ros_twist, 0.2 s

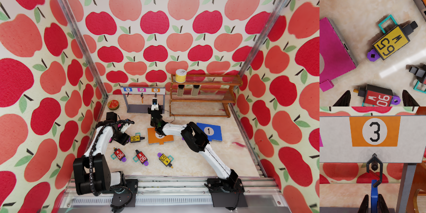R 517 103 167, 100 -3 7, -3 -100 0, 14. L 254 314 101, 20 -12 -97, -49 -87 0, 69. Camera -131 77 889, 64 0 -77, -1 -100 0

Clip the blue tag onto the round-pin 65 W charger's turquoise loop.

right_twist: {linear: {x: -0.004, y: -0.002, z: 0.001}, angular: {x: 0.00, y: 0.00, z: 0.00}}
right_gripper: {position: 0.000}
left_twist: {linear: {x: 0.000, y: 0.000, z: 0.000}, angular: {x: 0.00, y: 0.00, z: 0.00}}
left_gripper: {position: 0.070}
